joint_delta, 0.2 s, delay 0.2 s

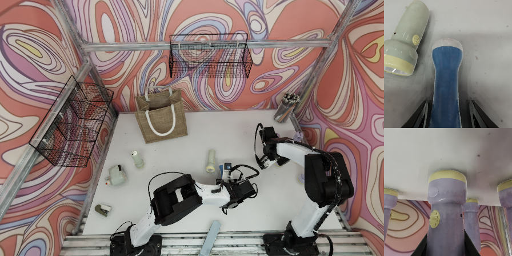R joints 6 105 63 -34 45 -109, 368 -384 74, 24 -68 -69, 94 34 0, 36. L joints -69 125 77 -19 -43 -58, 270 -78 16, 74 -1 -68, -3 -100 -1, 55. Camera -94 65 882, 63 1 -78, -1 -100 -2

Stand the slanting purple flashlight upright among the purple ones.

R501501502496496503524 L499504507489497495460
